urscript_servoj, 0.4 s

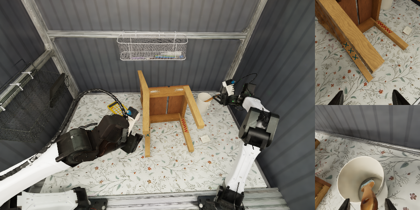R joints -24 128 104 -23 -54 -25, 555 -411 159, 70 57 -43, 51 -82 -26, 41. L joints -60 63 70 -50 -19 -17, 204 71 291, 63 -43 -64, -56 -83 0, 58. Camera -121 -5 805, 68 -3 -73, -2 -100 2
servoj([-0.4268, 2.2366, 1.8069, -0.3935, -0.9429, -0.4373]) # right
rq_move(144) # right
servoj([-1.0390, 1.1021, 1.2294, -0.8777, -0.3380, -0.2907]) # left
rq_move(97) # left

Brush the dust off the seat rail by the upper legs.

servoj([-0.4226, 2.2353, 1.8025, -0.3764, -0.9262, -0.4241]) # right
rq_move(255) # right
